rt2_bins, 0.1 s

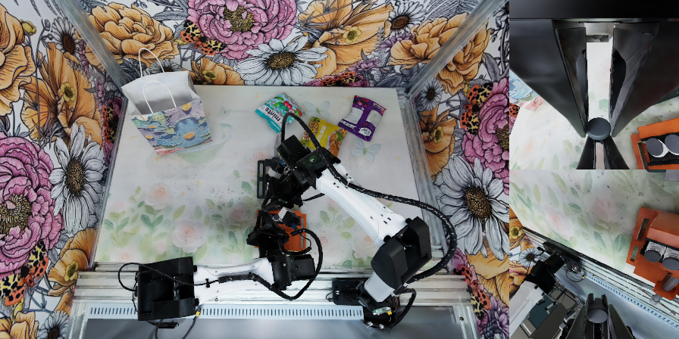R 228 11 155, -36 56 -74, -10 -82 -57, 18. L 207 23 141, 91 17 -37, -9 -81 -58, 8. Camera 58 51 912, 35 0 -94, 4 -100 1

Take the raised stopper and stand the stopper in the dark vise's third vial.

0 128 128 128 128 128 128 219 128 128 128 128 128 128 200
